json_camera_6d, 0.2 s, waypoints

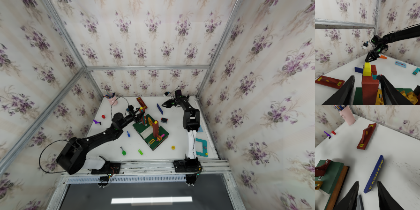R 63 -3 1009, -78 18 60, 53 -35 78, 33. L -128 46 785, 73 -51 44, 68 55 -48, 49. Camera 883, 0 -65 -76
{"right": {"position": [0.063, -0.003, 1.009], "rotation": [-0.348, -0.921, -0.175, 0.526, -0.347, 0.777], "gripper": 0.033}, "left": {"position": [-0.128, 0.046, 0.785], "rotation": [-0.002, -0.655, -0.756, 0.679, 0.554, -0.482], "gripper": 0.049}}

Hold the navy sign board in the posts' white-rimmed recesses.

{"right": {"position": [0.080, -0.013, 1.050], "rotation": [-0.374, -0.922, -0.097, 0.643, -0.334, 0.689], "gripper": 0.034}, "left": {"position": [-0.139, 0.060, 0.786], "rotation": [0.019, -0.681, -0.732, 0.678, 0.546, -0.491], "gripper": 0.050}}
